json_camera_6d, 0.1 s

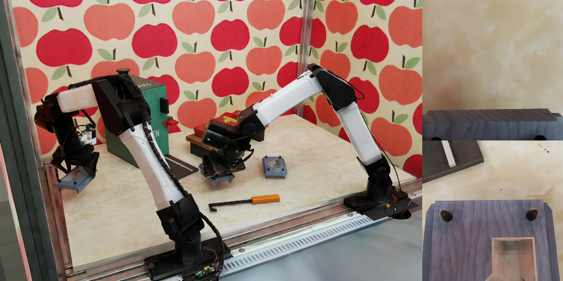R 19 100 1238, -32 50 80, 89 -13 43, 78. L -392 98 1180, 7 79 61, 98 8 -20, 78. Camera 632, 0 -92 -40
{"right": {"position": [0.019, 0.100, 1.238], "rotation": [-0.321, -0.856, 0.405, 0.891, -0.129, 0.435], "gripper": 0.078}, "left": {"position": [-0.392, 0.098, 1.180], "rotation": [0.206, -0.611, 0.764, 0.976, 0.076, -0.202], "gripper": 0.078}}

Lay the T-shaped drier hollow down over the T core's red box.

{"right": {"position": [0.019, 0.115, 1.246], "rotation": [-0.328, -0.866, 0.378, 0.900, -0.164, 0.404], "gripper": 0.067}, "left": {"position": [-0.392, 0.097, 1.179], "rotation": [0.205, -0.612, 0.763, 0.977, 0.075, -0.202], "gripper": 0.067}}
